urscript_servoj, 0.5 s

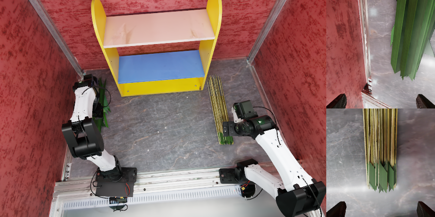R joints 16 55 49 -66 4 14, 191 -263 138, 32 1 -95, 3 -100 0, 79. L joints 15 93 77 -74 -27 7, 256 455 144, -12 45 -88, 11 -88 -46, 80. Camera -150 47 968, 48 3 -88, 1 -100 -2
servoj([0.2850, 0.9653, 0.8632, -1.1479, 0.0686, 0.2394]) # right
rq_move(26) # right
servoj([0.2663, 1.6210, 1.3409, -1.2860, -0.4795, 0.1192]) # left
rq_move(22) # left

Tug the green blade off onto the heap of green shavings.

servoj([0.2850, 0.9653, 0.8608, -1.1485, 0.0686, 0.2394]) # right
rq_move(22) # right
servoj([0.2661, 1.6127, 1.3420, -1.2814, -0.4791, 0.1195]) # left
rq_move(21) # left
